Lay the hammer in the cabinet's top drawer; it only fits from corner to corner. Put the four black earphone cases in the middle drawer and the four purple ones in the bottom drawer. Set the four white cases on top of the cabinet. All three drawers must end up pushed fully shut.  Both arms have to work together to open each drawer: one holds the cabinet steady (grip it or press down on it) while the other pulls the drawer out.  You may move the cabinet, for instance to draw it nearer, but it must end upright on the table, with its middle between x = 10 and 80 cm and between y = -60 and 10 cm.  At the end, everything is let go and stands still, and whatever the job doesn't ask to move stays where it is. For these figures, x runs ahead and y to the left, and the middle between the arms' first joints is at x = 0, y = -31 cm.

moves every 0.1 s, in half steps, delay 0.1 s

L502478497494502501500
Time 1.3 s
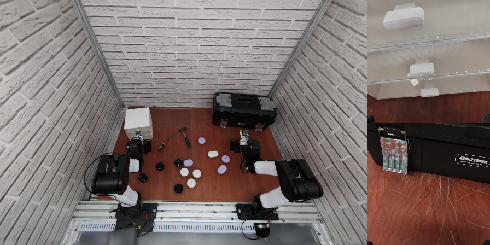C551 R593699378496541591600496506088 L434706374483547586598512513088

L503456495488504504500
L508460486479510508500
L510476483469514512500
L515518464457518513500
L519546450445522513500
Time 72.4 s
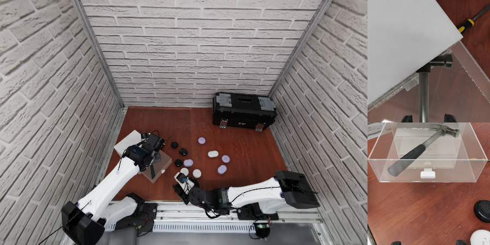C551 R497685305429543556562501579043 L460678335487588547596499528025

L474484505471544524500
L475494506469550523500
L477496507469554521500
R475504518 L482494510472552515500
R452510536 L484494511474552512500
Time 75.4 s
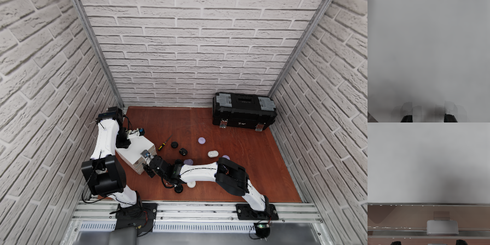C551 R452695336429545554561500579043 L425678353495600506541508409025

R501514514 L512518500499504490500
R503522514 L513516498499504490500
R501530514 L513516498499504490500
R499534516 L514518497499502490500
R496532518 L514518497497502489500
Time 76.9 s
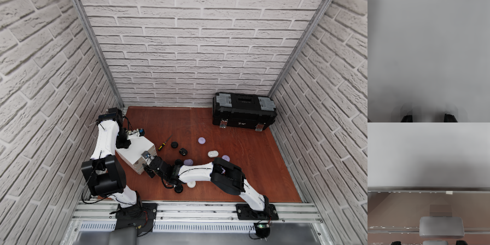C551 R451700338429544554561500579043 L425680354496600508540509409025

L514516497495502492500
L512516496495502492500
L512516496495502492500
L512516496495502492500
L512516496495502492500
L512516496495502492500
L512516496495502492500
R497498501499500502494 L512516496495502492500
R500498500499500502494 L513516494495502492500
R498498499499498502488 L513516494495502492500
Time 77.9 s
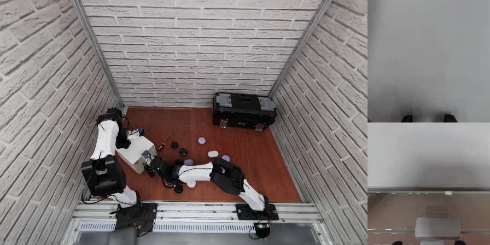C551 R451700339429544555562500579039 L425680354496600508540509409026

R498496499499498502488 L513516494495502492500
R498496499499498502488 L513516494495502492500
R499496497499498502488 L513516494495502492500
R498496496500498500488 L513516494494502491500
R499498494500498500489 L512516491493502493500
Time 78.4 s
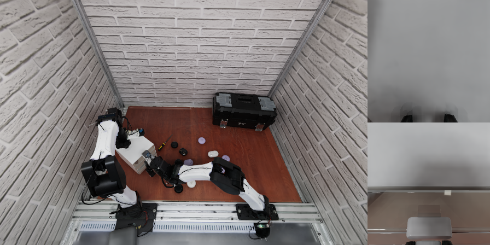C551 R451700340429544556562500578020 L425680354496599509540510409026

R498498496500498500494 L514516492493502493500
R499498497500498500494 L511516493493502493500
R523498479500498500494 L511516493494502494500
R547498461500498500504 L510516495494502494500
R552498461 L510516495494502494500
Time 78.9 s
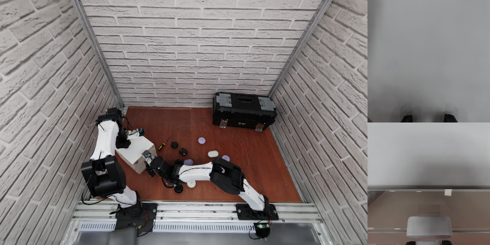C551 R451700340429543556562500578020 L425680354496599509540510409026

R564498453 L510516495493502493500
R570498447 L510516495493502493500
R579500441 L510516495494502494500
R581498437 L510516495494502494500
R584498436 L510516495494502494500
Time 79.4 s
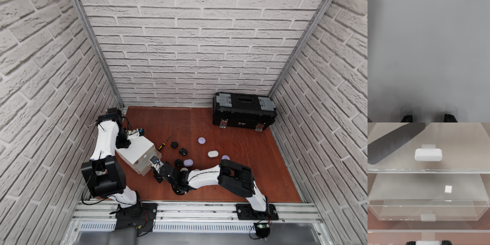C551 R462700332428542555561501579020 L425680354496599510540510409026

R584498436 L509516494493502493500
R575496443 L509516494493502493500
R565496451 L509516494494502494500
R548496464 L510516495494502494500
R534496476 L510502495494502494500
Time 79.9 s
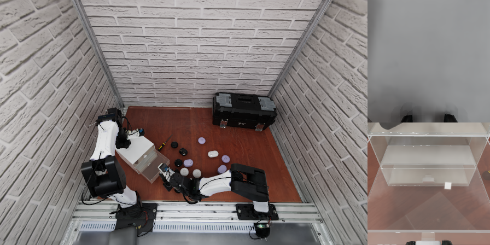C551 R475700322428542555561501579020 L425680354497599510540510409026

R521494485 L509492494494502494500
R518494485 L509482494494502494500
R518496485 L509476494494502494500
R515496488 L508470495495500497500
R509496494 L504464498
